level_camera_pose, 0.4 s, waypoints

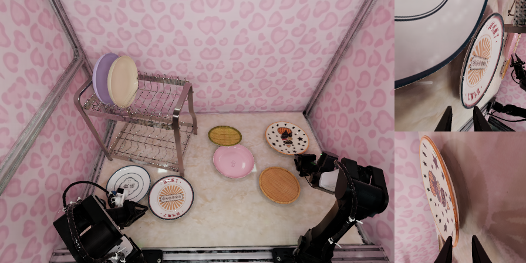R 470 861 538, -12 53 84, 5 85 -53, 21. L -230 848 284, 69 62 37, 52 -79 33, 28. Camera 895, -1 77 64, 100 1 0
R618715385488553584505585447021 L442712321569562537552421533028

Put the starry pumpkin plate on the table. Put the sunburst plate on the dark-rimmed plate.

R617718393490550586504587450023 L448718326568562540553421531027
